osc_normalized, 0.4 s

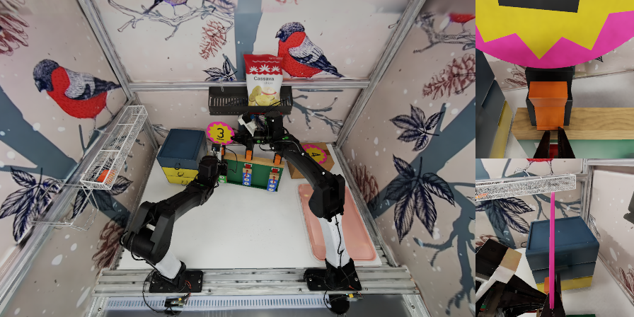R 485 77 320, 19 96 -20, 97 -22 -9, 2. L 465 137 213, 93 -22 -29, -23 -97 0, 6. Camera -116 61 899, 64 0 -77, -1 -100 -1

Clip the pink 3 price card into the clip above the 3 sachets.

[0.005, 0.005, -0.055, 0.005, -0.010, 0.001, 1.00, 0.000, 0.000, 0.000, 0.000, 0.000, 0.000, 0.89]
